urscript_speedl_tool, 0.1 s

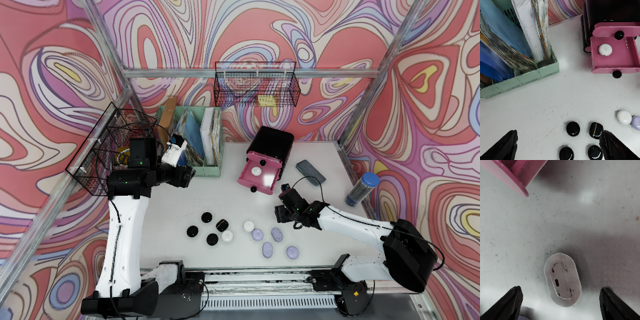R 193 810 387, -13 86 50, 98 2 22, 67. L -196 533 408, 28 69 67, 92 1 -39, 72. Camera 881, 0 77 64, 100 0 0

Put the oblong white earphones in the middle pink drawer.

speedl(in_tool([-0.001, -0.002, -0.003, 0.00, 0.00, 0.00]), a=5) # right
rq_move(76) # right
speedl(in_tool([0.005, -0.001, -0.005, 0.01, 0.02, 0.00]), a=5) # left
rq_move(60) # left
